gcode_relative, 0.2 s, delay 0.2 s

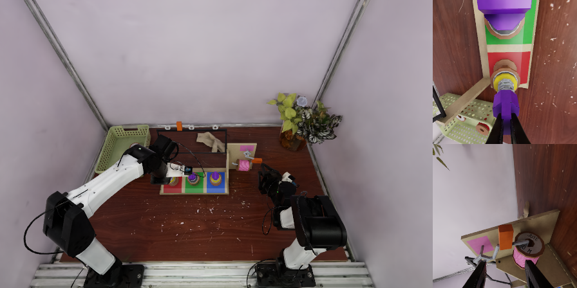R 374 -261 126, 95 27 -16, -20 17 -96, 42. L 332 142 164, 34 0 -94, -94 1 -34, 8. Camera -112 -68 900, 63 0 -77, -1 -100 -1

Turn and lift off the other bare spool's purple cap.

T1 G91 G1 X-3.9 Y12.0 Z3.6 A-4.5 B2.0 C2.9 S42.3
T2 G91 G1 X-7.3 Y7.9 Z11.1 A0.2 B2.3 C1.2 S0.0
